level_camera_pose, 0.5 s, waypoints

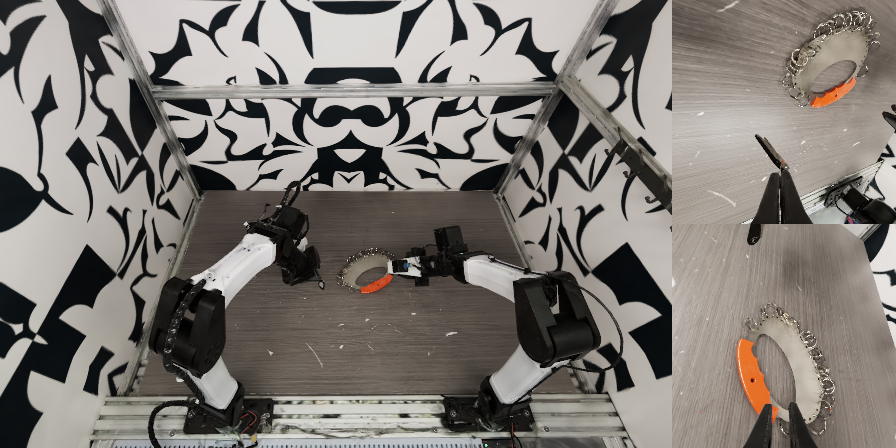R 169 801 476, -77 59 24, -6 -44 90, 13. L -50 772 436, 46 88 8, 86 -47 20, 3. Camera 899, 0 78 63, 100 -1 0
R542700369423559524494456590013 L488693359546588508586453520003

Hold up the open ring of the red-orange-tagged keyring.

R528706368424564515478454586013 L469693357549587491587451502000
